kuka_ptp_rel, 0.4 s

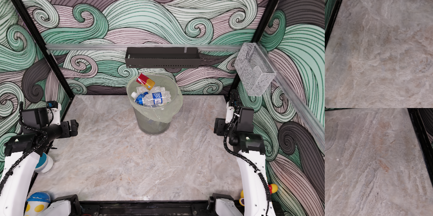R joints -8 59 64 -47 -1 -1, 298 -348 278, 75 -10 -66, -13 -99 0, 68. L joints 10 59 64 -48 2 2, 294 347 274, 73 8 -68, 11 -99 0, 93. Camera -128 -64 881, 65 -1 -76, -1 -100 1

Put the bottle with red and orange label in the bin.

R: GRIP(68.9)
L: PTP_REL {A1 -0.11, A2 0.22, A3 0.35, A4 -0.25, A5 -0.18, A6 -0.11}
L: GRIP(94.2)
